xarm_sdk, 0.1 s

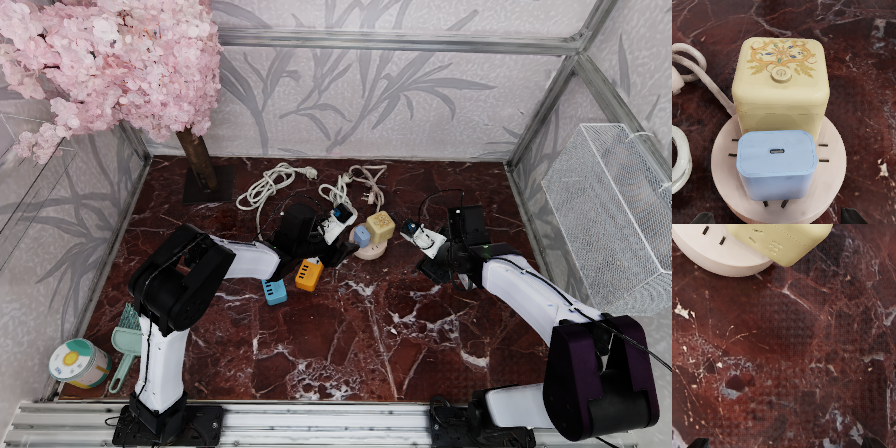R 347 -234 106, 54 16 -83, 74 -57 36, 68. L 404 -45 76, 46 -76 -47, -85 -52 1, 55. Camera -94 1 854, 57 -2 -82, 0 -100 2
right.set_servo_cartesian([347.0, -234.2, 106.1, 156.3, -25.2, 63.0])
right.set_gripper_position(624)
left.set_servo_cartesian([403.8, -45.2, 76.1, 178.3, -62.2, -56.9])
left.set_gripper_position(504)

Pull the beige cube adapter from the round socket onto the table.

right.set_servo_cartesian([362.2, -205.6, 119.3, 157.0, -43.4, 58.0])
right.set_gripper_position(626)
left.set_servo_cartesian([408.6, -49.5, 83.9, 178.8, -63.9, -56.1])
left.set_gripper_position(508)
